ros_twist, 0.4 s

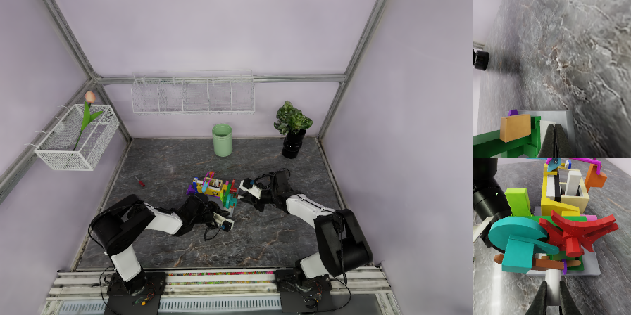R 290 -93 109, 23 83 -50, 96 -26 0, 14. L 260 -18 24, 34 -75 -57, -66 25 -71, 0. Camera -117 -55 878, 63 -1 -77, -2 -100 0

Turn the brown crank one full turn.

right_twist: {linear: {x: -0.010, y: 0.006, z: 0.047}, angular: {x: 0.01, y: 0.02, z: 0.02}}
right_gripper: {position: 0.008}
left_twist: {linear: {x: 0.000, y: 0.001, z: 0.000}, angular: {x: 0.00, y: 0.00, z: 0.02}}
left_gripper: {position: 0.000}
